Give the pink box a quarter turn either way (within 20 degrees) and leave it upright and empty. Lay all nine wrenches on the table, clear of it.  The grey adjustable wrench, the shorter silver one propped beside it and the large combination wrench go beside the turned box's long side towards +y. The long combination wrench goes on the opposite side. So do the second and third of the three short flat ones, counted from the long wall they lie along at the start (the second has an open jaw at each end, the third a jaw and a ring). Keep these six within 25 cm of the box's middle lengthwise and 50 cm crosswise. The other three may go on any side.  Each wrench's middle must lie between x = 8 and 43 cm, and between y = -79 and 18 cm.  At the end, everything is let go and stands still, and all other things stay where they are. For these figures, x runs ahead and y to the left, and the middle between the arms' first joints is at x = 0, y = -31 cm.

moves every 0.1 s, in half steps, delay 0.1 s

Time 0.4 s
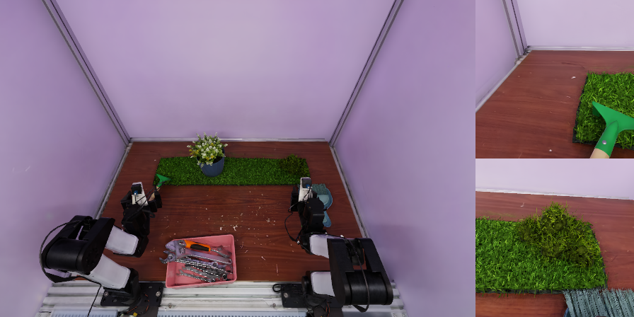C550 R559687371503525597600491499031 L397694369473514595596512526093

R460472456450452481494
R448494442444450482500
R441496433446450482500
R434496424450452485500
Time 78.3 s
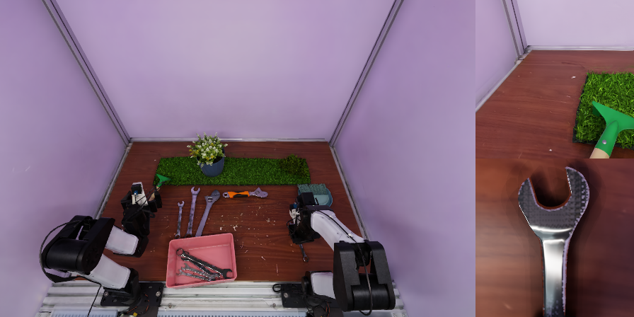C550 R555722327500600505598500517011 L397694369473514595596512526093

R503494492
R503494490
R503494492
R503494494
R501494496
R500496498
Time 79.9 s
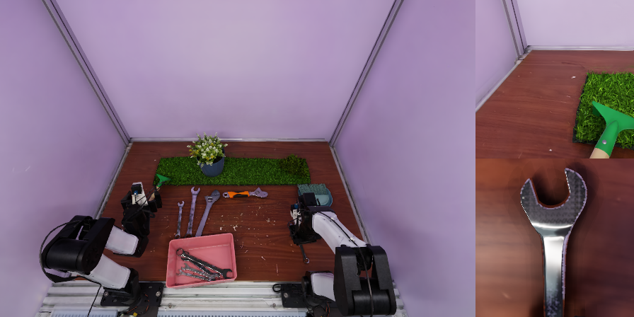C550 R556721326499600505599500517018 L397694369473514595596512526093

hold
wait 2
R494472497500496502500
R488444496500494502500
R453424487501482510500
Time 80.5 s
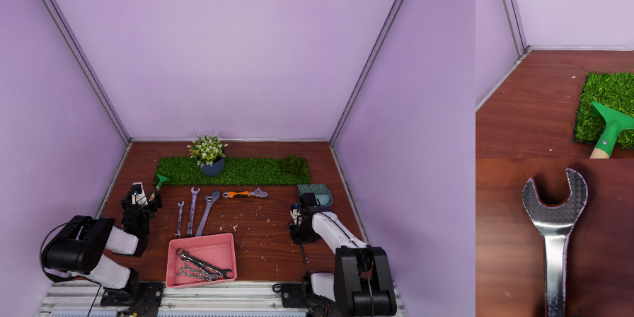C550 R556719326499600505598500517018 L397694369473514595596512526093

R420418482502470516500
R404434468497464520500
R409448461493468519500
R424456465493476517500
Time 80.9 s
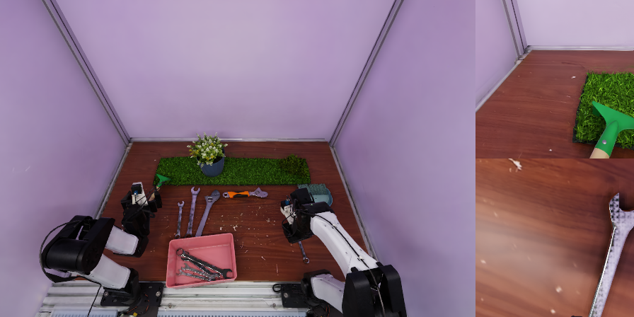C550 R543709324490599508593507536018 L397694369473514595596512526093

R423454471495476518500
R421452475499476518500
R422452479499476518500
R422452479499478518500
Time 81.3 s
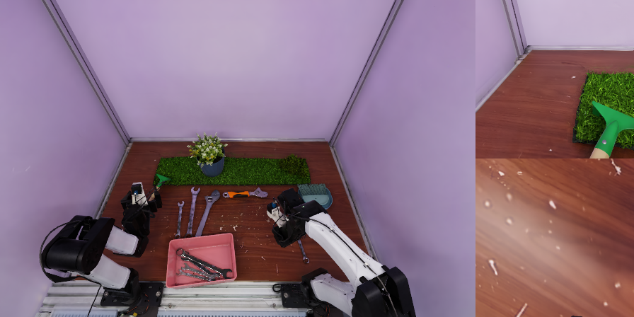C550 R531703319481598504585514551018 L397694369473514595596512526093

R420450480499476520500
R422452481499478518500
R418456480499476518500
R414460480499476518500
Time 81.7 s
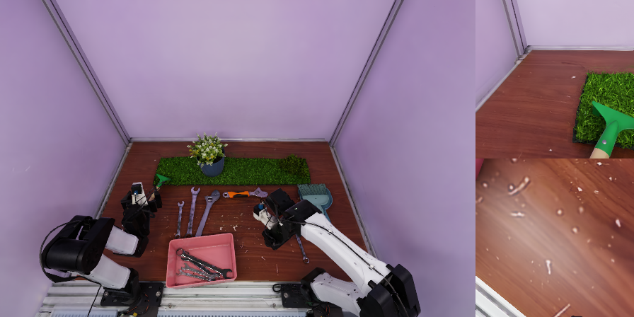C550 R520697316472596502575521563018 L397694369473514595596512526093

R412462479499476518500
R408466483499478518500
R401468486501478520500
R397472485501478520500
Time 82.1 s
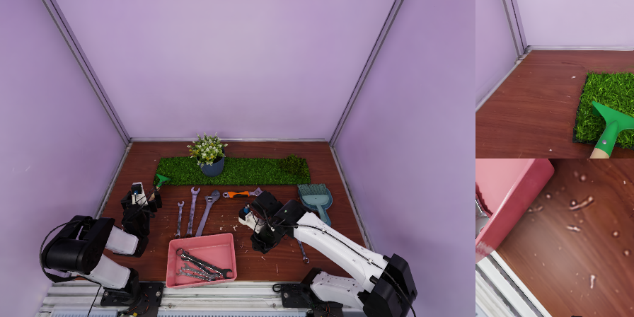C550 R508693311466594496563526573018 L397694369473514595596512526093

R422476493502486516500
R420478495504488517500
R412482494503486519500
R395484487503480519500
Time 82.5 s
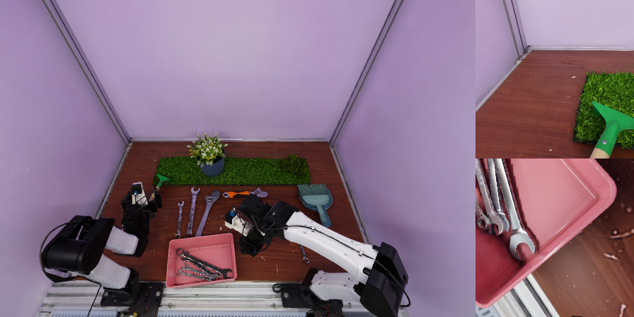C550 R498692308462592492554529579018 L397694369473514595596512526093

R416484494502486516500
R414482494503486519500
R408480491503486521500
R391482482503480521500
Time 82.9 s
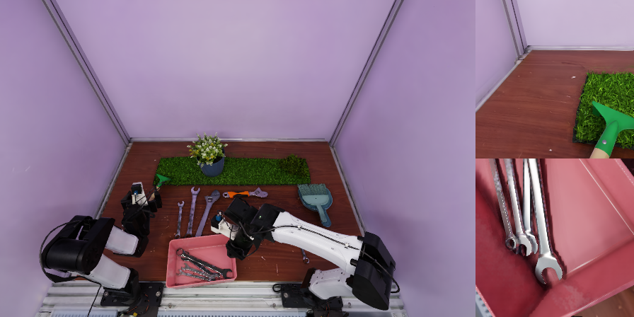C550 R487692305458590489544531584018 L397694369473514595596512526093

R413484490501486518500
R412484492503486519500
R407484489503484519500
R389486482503480521500
